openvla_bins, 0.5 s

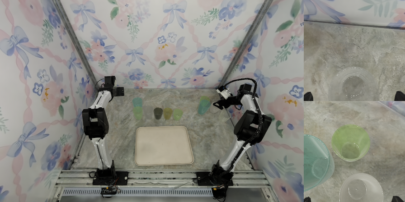R 499 4 943, -35 5 93, 80 -50 33, 88. L -281 -73 1002, -5 -7 100, 100 -6 5, 92. Camera 873, 0 -64 -77

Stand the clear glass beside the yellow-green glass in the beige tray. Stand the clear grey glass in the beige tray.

129 158 166 107 120 135 241 128 154 163 109 130 128 255
